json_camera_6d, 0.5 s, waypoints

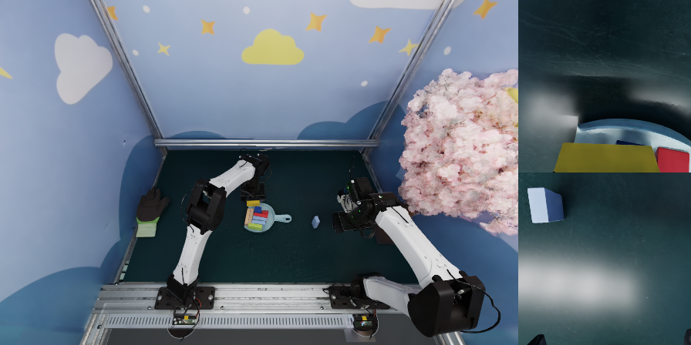R 320 198 782, -3 47 88, 99 -11 9, 77. L -27 128 946, 0 65 76, 100 -4 4, 58. Camera 869, 1 -64 -77
{"right": {"position": [0.320, 0.198, 0.782], "rotation": [-0.138, -0.876, 0.462, 0.990, -0.109, 0.089], "gripper": 0.077}, "left": {"position": [-0.027, 0.128, 0.946], "rotation": [-0.055, -0.761, 0.647, 0.998, -0.040, 0.038], "gripper": 0.058}}

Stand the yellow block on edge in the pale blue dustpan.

{"right": {"position": [0.320, 0.198, 0.782], "rotation": [-0.138, -0.877, 0.461, 0.990, -0.109, 0.089], "gripper": 0.078}, "left": {"position": [-0.021, 0.143, 0.955], "rotation": [-0.064, -0.772, 0.632, 0.998, -0.052, 0.036], "gripper": 0.048}}
